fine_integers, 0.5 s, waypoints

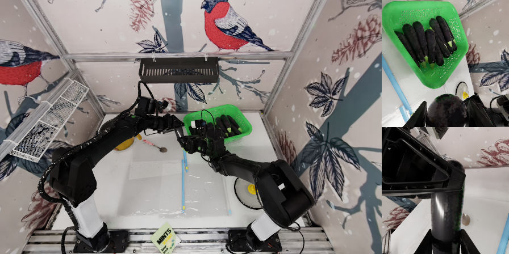R 376 -14 198, 54 82 -20, 62 -54 -57, 31. L 432 3 228, 30 -78 -55, -25 -62 75, 51. Camera -52 -58 795, 64 0 -77, -1 -100 -1
37648,-1416,19811,-18787,-3497,-10776,3055,43158,261,22769,21848,-1193,4849,5082

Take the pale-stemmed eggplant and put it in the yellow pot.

37652,-1413,19831,-18779,-3499,-10784,2772,43108,260,22847,21836,-1286,4800,3776
